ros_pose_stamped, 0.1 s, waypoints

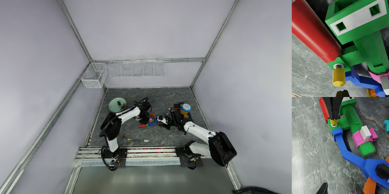R 214 -89 81, 19 73 -65, 97 -25 0, 28. L 233 29 69, -14 -31 -94, 92 -38 -1, 0. Camera -108 38 889, 62 0 -78, -2 -100 -1
right_pose: {position: {x: 0.2144, y: -0.0888, z: 0.0807}, orientation: {x: -0.719, y: -0.556, z: -0.330, w: 0.255}}
right_gripper: {position: 0.0283}
left_pose: {position: {x: 0.2326, y: 0.0286, z: 0.0688}, orientation: {x: 0.818, y: 0.549, z: -0.146, w: 0.092}}
left_gripper: {position: 0.0000}

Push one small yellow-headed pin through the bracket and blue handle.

right_pose: {position: {x: 0.2145, y: -0.0886, z: 0.0806}, orientation: {x: -0.717, y: -0.555, z: -0.337, w: 0.256}}
right_gripper: {position: 0.0295}
left_pose: {position: {x: 0.2263, y: 0.0404, z: 0.0448}, orientation: {x: 0.818, y: 0.554, z: -0.141, w: 0.062}}
